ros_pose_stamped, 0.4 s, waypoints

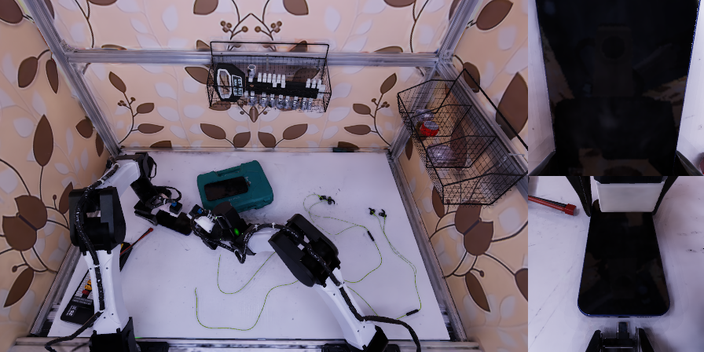R 367 174 13, 33 79 -51, 92 -39 0, 18. L 430 316 14, -6 -14 -99, -93 37 0, 71. Camera -118 -47 890, 64 0 -77, 1 -100 0
right_pose: {position: {x: 0.3672, y: 0.1736, z: 0.0126}, orientation: {x: -0.724, y: -0.480, z: -0.412, w: 0.276}}
right_gripper: {position: 0.0177}
left_pose: {position: {x: 0.4295, y: 0.3155, z: 0.0138}, orientation: {x: 0.560, y: -0.825, z: 0.044, w: 0.064}}
left_gripper: {position: 0.0709}

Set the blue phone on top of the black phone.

right_pose: {position: {x: 0.3709, y: 0.1802, z: 0.0133}, orientation: {x: -0.724, y: -0.478, z: -0.415, w: 0.275}}
right_gripper: {position: 0.0000}
left_pose: {position: {x: 0.4238, y: 0.3084, z: 0.0127}, orientation: {x: 0.556, y: -0.826, z: 0.045, w: 0.077}}
left_gripper: {position: 0.0306}
